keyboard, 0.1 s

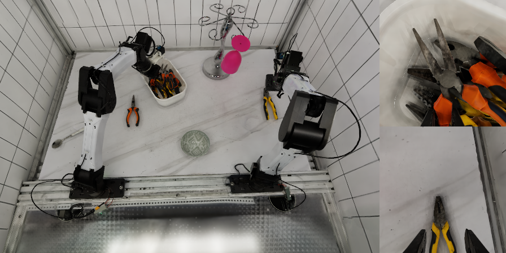R 372 725 599, 16 79 59, 99 -13 -10, 39. L -161 791 703, 25 92 31, 81 -2 -58, 15. Camera 845, 1 88 47, 100 -1 0

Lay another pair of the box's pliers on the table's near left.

L> a1 r12 x15
